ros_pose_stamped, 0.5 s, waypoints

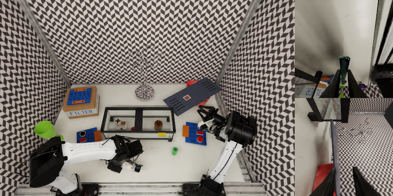R 413 -350 123, 64 77 1, -2 1 100, 39. L 125 123 55, 10 22 -97, -95 32 -2, 15. Camera -119 -37 889, 63 0 -78, 0 -100 -1
right_pose: {position: {x: 0.4135, y: -0.3500, z: 0.1230}, orientation: {x: 0.233, y: 0.665, z: 0.665, w: 0.248}}
right_gripper: {position: 0.0392}
left_pose: {position: {x: 0.1248, y: 0.1233, z: 0.0550}, orientation: {x: -0.581, y: 0.804, z: 0.062, w: 0.106}}
left_gripper: {position: 0.0147}

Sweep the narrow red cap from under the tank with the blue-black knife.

right_pose: {position: {x: 0.4134, y: -0.3501, z: 0.1231}, orientation: {x: 0.233, y: 0.664, z: 0.665, w: 0.248}}
right_gripper: {position: 0.0396}
left_pose: {position: {x: 0.1067, y: -0.0339, z: 0.0506}, orientation: {x: -0.431, y: 0.893, z: 0.056, w: 0.117}}
left_gripper: {position: 0.0000}
